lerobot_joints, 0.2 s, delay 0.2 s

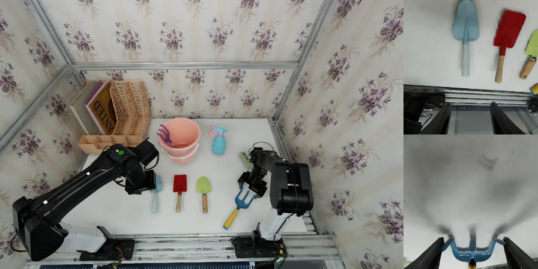R joints -5 100 54 -56 -7 34, 233 -300 21, -17 14 -98, -63 -78 0, 76. L joints -38 80 74 -80 4 -48, 179 146 178, 1 -9 -100, 17 -98 9, 52. Camera -128 -61 875, 65 -2 -76, -2 -100 1
{"right_j1.pos": -4.8, "right_j2.pos": 100.1, "right_j3.pos": 54.1, "right_j4.pos": -55.6, "right_j5.pos": -6.9, "right_j6.pos": 34.1, "right_grip.pos": 85, "left_j1.pos": -38.2, "left_j2.pos": 80.5, "left_j3.pos": 73.7, "left_j4.pos": -79.8, "left_j5.pos": 4.4, "left_j6.pos": -48.2, "left_grip.pos": 58}

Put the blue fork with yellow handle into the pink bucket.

{"right_j1.pos": -4.8, "right_j2.pos": 97.9, "right_j3.pos": 56.2, "right_j4.pos": -59.8, "right_j5.pos": -6.8, "right_j6.pos": 34.1, "right_grip.pos": 39, "left_j1.pos": -38.2, "left_j2.pos": 80.5, "left_j3.pos": 73.7, "left_j4.pos": -79.8, "left_j5.pos": 4.4, "left_j6.pos": -48.2, "left_grip.pos": 59}
